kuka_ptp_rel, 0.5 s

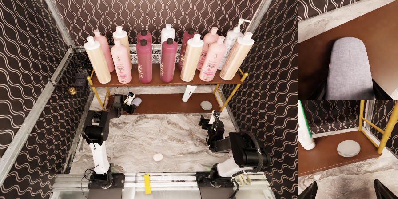R joints -3 89 13 60 7 6, 361 -350 89, 94 -18 -30, -21 -97 -7, 92. L joints -7 116 66 7 22 15, 499 185 60, 63 -45 -64, -54 -84 5, 61. Camera -122 51 907, 63 1 -78, -1 -100 -2

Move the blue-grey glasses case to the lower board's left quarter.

L: PTP_REL {A1 3.67, A2 -0.59, A3 -1.54, A4 2.27, A5 -12.63, A6 -9.34}
L: GRIP(55.8)
